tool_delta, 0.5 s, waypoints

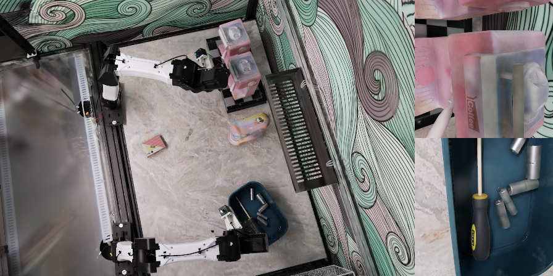R 134 1257 -34, 27 93 25, 79 -37 50, 34. L 67 1162 526, 56 66 49, 67 -71 20, 22. Camera 1417, 0 97 24, 100 0 0

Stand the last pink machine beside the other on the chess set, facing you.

R500500500500500500501 L522547394473501482499
